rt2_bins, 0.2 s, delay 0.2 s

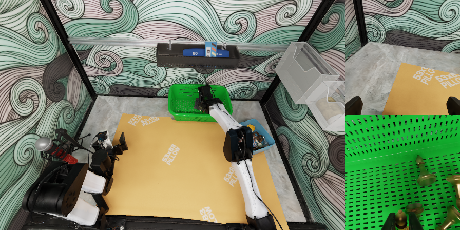R 650 -145 52, 68 -1 -74, -14 -98 -11, 16. L 358 317 120, 98 14 -12, 15 -99 8, 94. Camera -58 18 814, 63 2 -78, 4 -100 1

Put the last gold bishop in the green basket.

0 128 128 128 128 128 128 255 128 128 128 128 128 128 0
